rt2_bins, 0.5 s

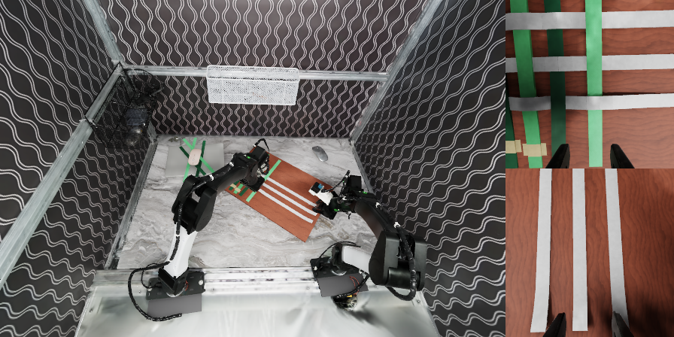R 231 -281 67, 39 40 -83, 73 -69 1, 35. L 358 -16 71, 21 -19 -96, -68 -74 0, 32. Camera -142 83 885, 59 -11 -80, -12 -99 4

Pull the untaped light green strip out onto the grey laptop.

0 128 128 129 128 128 128 162 128 129 128 129 128 128 169
